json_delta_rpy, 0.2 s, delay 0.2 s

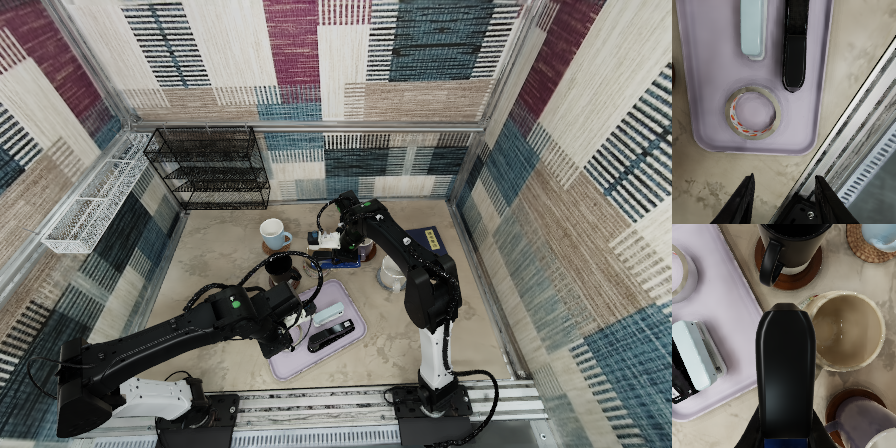R 368 -66 157, 4 40 -91, 100 -3 3, 24. L 131 77 168, 10 -17 -98, -88 -48 -1, 43. Camera -103 -59 901, 63 -1 -78, -4 -100 -1

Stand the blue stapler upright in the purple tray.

{"right": {"position": {"x": -12.2, "y": 21.9, "z": -43.7}, "rotation": {"roll": -0.2, "pitch": -0.4, "yaw": 4.8}, "grip": 0.00}, "left": {"grip": 0.48}}
